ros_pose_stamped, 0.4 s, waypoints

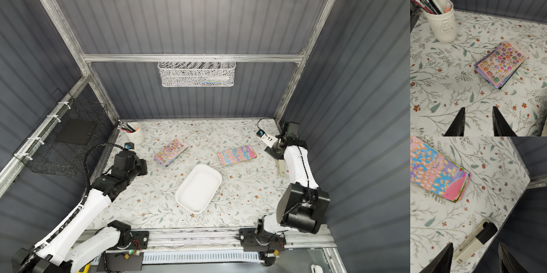R 369 -399 178, 57 -4 -82, 60 -65 46, 54. L 292 247 183, 77 -1 -64, 8 -99 10, 29. Camera -126 -47 876, 64 -1 -77, -2 -100 0
right_pose: {position: {x: 0.3691, y: -0.3985, z: 0.1779}, orientation: {x: 0.869, y: 0.391, z: 0.266, w: 0.143}}
right_gripper: {position: 0.0542}
left_pose: {position: {x: 0.2921, y: 0.2469, z: 0.1834}, orientation: {x: 0.903, y: 0.056, z: 0.425, w: 0.030}}
left_gripper: {position: 0.0291}

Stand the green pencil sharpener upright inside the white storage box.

right_pose: {position: {x: 0.3146, y: -0.4365, z: 0.1645}, orientation: {x: 0.928, y: 0.287, z: 0.211, w: 0.108}}
right_gripper: {position: 0.0598}
left_pose: {position: {x: 0.2942, y: 0.2508, z: 0.1837}, orientation: {x: 0.903, y: 0.063, z: 0.424, w: 0.027}}
left_gripper: {position: 0.0301}
